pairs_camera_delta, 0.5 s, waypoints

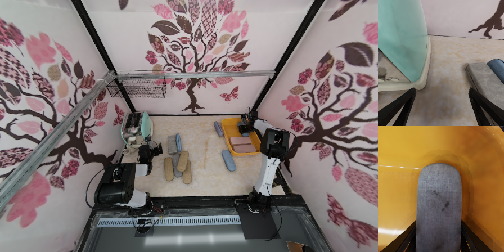R 479 40 974, 9 27 96, 98 -17 -5, 61. L -263 144 834, -3 -41 91, 100 -7 0, 94. Camera 801, -1 -64 -77

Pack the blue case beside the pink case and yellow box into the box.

R: position x=+4 y=+4 z=+2 rotation rx=+0.7 ry=+0.3 rz=+0.2 grip=+15 | L: position x=+0 y=+0 z=+0
